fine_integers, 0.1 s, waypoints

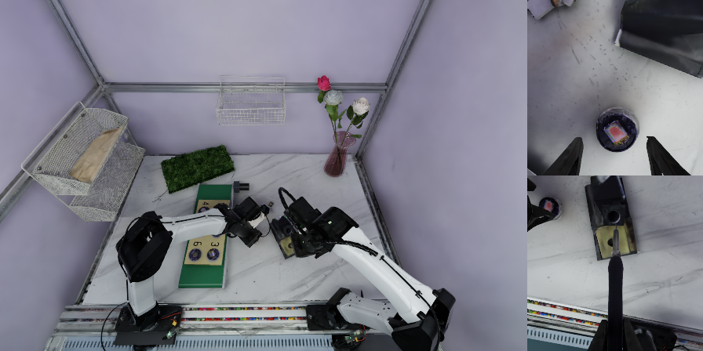R 165 -192 191, 23 4 -97, 22 -98 1, 13. L 280 -17 43, 23 -25 -94, -75 -66 -1, 57. Camera -126 -59 897, 63 -1 -77, -1 -100 0
16544,-19180,19122,-30861,-3406,-3733,1271,27997,-1708,4261,26995,-12244,4878,5713

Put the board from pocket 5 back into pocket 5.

16560,-19519,19193,-30863,-3540,-4062,0,27768,-1633,3458,27019,-12289,4753,5774
